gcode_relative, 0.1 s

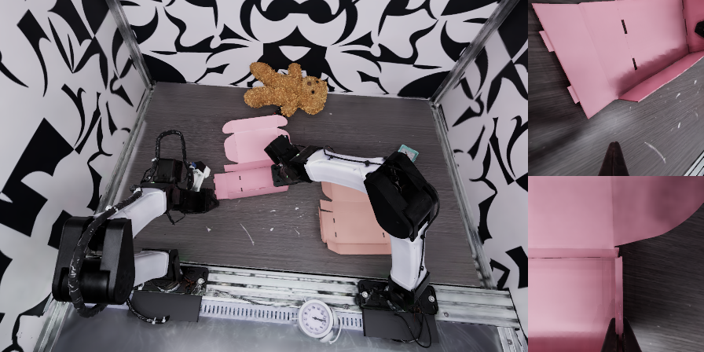R 341 6 30, 41 10 -91, 25 -97 1, 5. L 221 213 40, 29 -57 -77, -12 -82 56, 0. Camera -120 46 840, 49 3 -87, 8 -100 1

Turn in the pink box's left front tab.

T1 G91 G1 X0.0 Y0.0 Z0.0 A0.0 B0.0 C0.0 S0.0
T2 G91 G1 X0.6 Y-2.3 Z-0.3 A-0.4 B0.4 C1.8 S0.0
